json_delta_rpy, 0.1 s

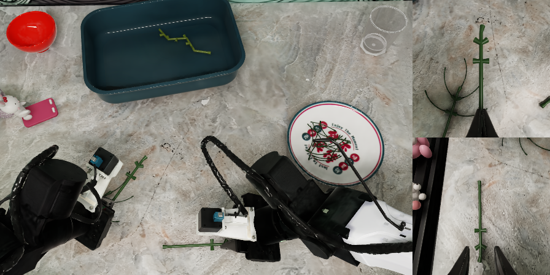R 145 -34 59, -2 62 -78, 100 4 1, 30. L 196 181 73, 47 -28 -83, -51 -86 0, 4. Camera 6 -7 716, 45 2 -89, 1 -100 -1

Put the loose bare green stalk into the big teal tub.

{"left": {"grip": 0.00}}
